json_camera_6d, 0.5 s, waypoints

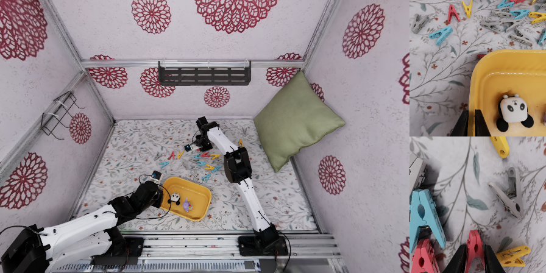R -24 71 1069, -24 46 86, -42 -84 34, 21. L -213 259 846, 23 -4 97, 94 25 -22, 7. Camera 883, 0 -64 -77
{"right": {"position": [-0.024, 0.071, 1.069], "rotation": [-0.877, 0.278, -0.392, -0.418, -0.843, 0.338], "gripper": 0.021}, "left": {"position": [-0.213, 0.259, 0.846], "rotation": [0.239, -0.966, -0.093, 0.943, 0.254, -0.215], "gripper": 0.007}}

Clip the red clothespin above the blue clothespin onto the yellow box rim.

{"right": {"position": [-0.014, 0.048, 1.015], "rotation": [-0.898, 0.239, -0.371, -0.380, -0.845, 0.375], "gripper": 0.014}, "left": {"position": [-0.213, 0.259, 0.846], "rotation": [0.240, -0.966, -0.094, 0.943, 0.255, -0.215], "gripper": 0.002}}
